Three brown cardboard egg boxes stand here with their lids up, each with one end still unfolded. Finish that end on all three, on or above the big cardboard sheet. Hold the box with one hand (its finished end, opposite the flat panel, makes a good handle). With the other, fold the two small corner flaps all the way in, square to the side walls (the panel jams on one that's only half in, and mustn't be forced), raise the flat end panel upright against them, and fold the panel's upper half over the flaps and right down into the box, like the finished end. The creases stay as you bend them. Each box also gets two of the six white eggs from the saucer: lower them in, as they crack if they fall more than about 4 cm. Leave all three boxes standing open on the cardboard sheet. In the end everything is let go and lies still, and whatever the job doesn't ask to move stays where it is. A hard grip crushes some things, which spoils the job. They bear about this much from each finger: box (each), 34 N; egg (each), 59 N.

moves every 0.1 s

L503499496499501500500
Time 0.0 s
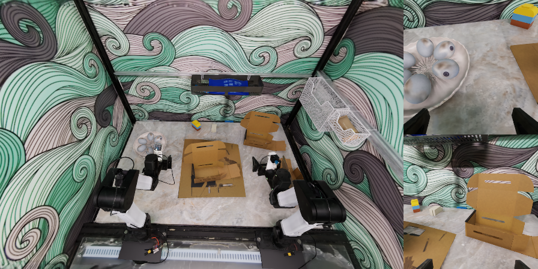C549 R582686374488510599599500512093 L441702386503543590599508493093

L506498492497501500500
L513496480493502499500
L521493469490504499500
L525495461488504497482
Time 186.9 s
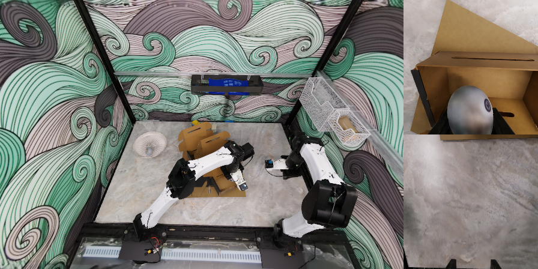C549 R602685345499600500504500600039 L540701352508600506410509458042

L499495492
L499495492
L499495492
L498495492
L498495494
L498495496
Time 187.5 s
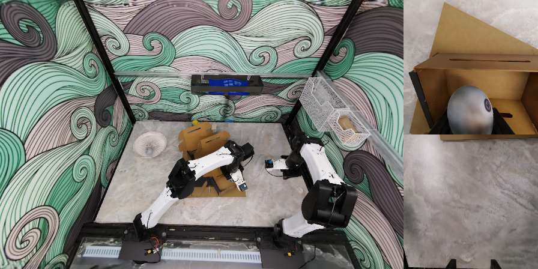C549 R602685345499600500504500600039 L539701351507600504409508458042

L499495497
L499496498
L499496499
L500495499
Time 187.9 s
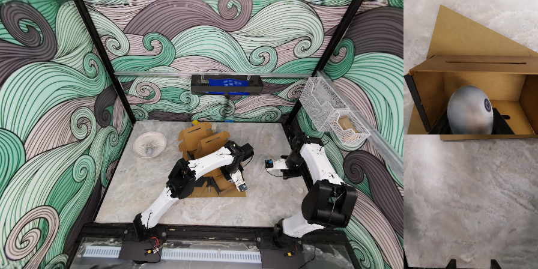C549 R602685345499600500504500600039 L539701350506600503409507458042

L501494500
L501493501
L501495501
L501498500
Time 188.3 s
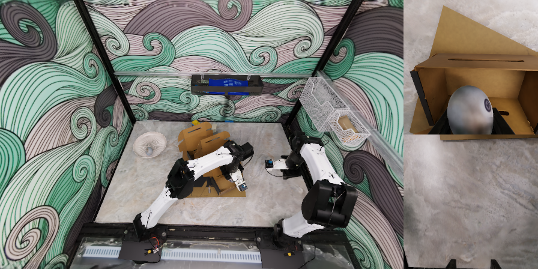C549 R602685345499600500504500600039 L539699350508600504409509458042

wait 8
L501505500499500501500
L501508501
L501518501498500503500
L501528501497500505500
L501536502496500506500
L502542502495500507500
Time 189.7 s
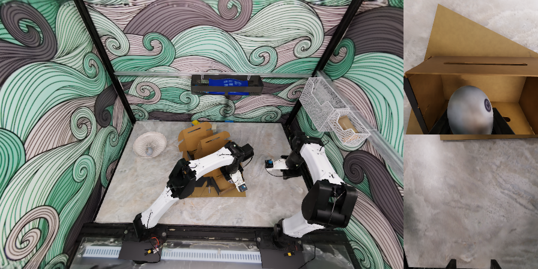C549 R602685345499600500504500600039 L539704350505600502409505458042

L502536502496500506500
L503527503497500504500
L502517502498500502514
L502512502499500502508
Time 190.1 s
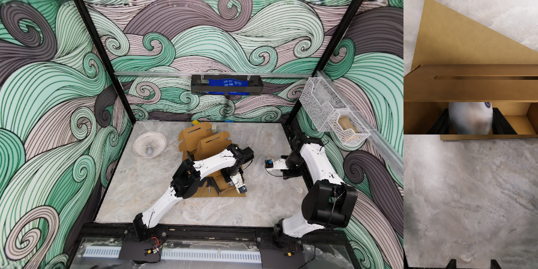C549 R602685345499600500504500600039 L539709350502600500409502458049

L500511501
L500511501
L499514500498500503500
L499514500498500503500
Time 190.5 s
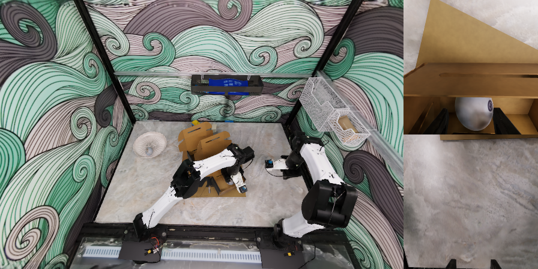C549 R602685345499600500504500600039 L540709351503600501409503458050

L498513499498500503500
L496509498498500503500
L497502498
L497490497501500499500
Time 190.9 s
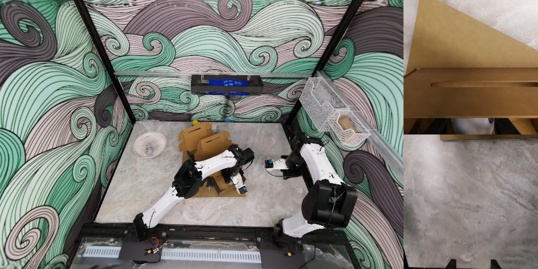C549 R602685345499600500504500600039 L540712351500600499409500458050

L496481496501500497500
L494468492503500495500
L496451491505499491500
L490443485506495490500
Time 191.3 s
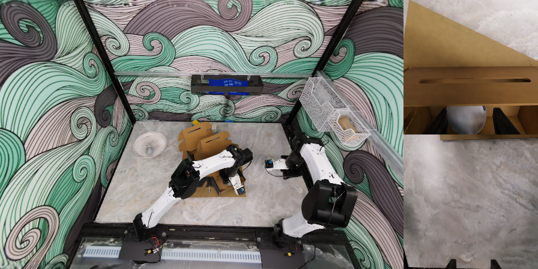C549 R602685345499600500504500600039 L536707348501600500409500458050

L486444481507491489500
L477459477506485491500
L474471478505481492500
L477480483505480493500
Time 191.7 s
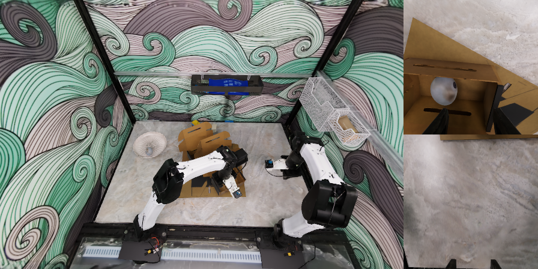C549 R602685345499600500504500600039 L527697339505600502414505449050

L477482485505479493500
L475482484506478493500
L474482483506478493500
L473480482506477493500
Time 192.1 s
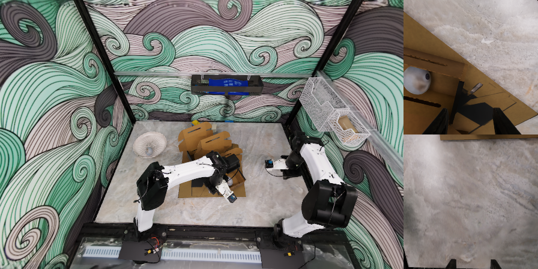C549 R602685345499600500504500600039 L517694332505600504425507434050

L472481483506477493500
L472484483505477494500
L468486486505476494500
L466487488505475494500
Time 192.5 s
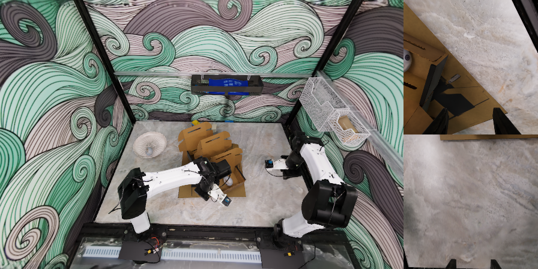C549 R602685345499600500504500600039 L508691325507600507437510423050

L470489492504477495500
L468490502504477494500
L465493511504475495500
L466496513503478496500
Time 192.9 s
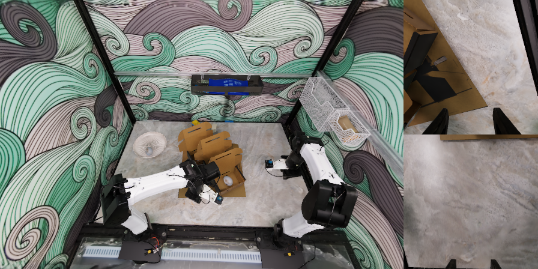C549 R602685345499600500504500600039 L496689323508599510457512411050

L467496523504479496500
L468498527504480496500
L464500532503479496500
L475499523503485496500
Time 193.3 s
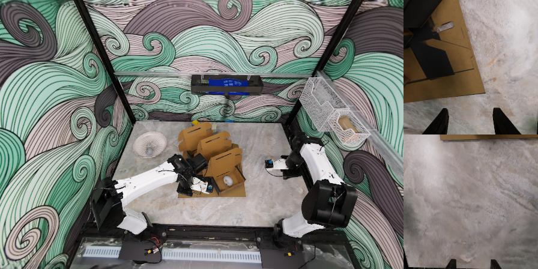C549 R602685345499600500504500600039 L485690331506599511477512404050

L478498524504487495500
L477499525504487495500
L470499531504484494500
L478498524504488495500
